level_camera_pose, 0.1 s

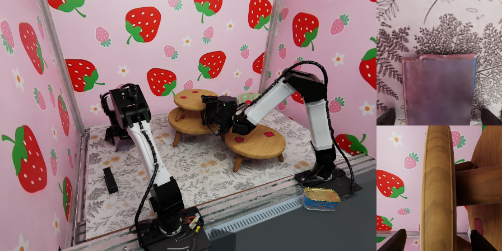R 63 406 868, -39 0 92, 0 100 0, 73. L -317 598 857, -3 97 25, 100 1 8, 91. Camera 612, 0 51 86, 100 1 0
R516602467461500592500600500073 L421649464497597525600501508091

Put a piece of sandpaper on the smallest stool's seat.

R516601467461500592499600500038 L421650464498597523600500508087
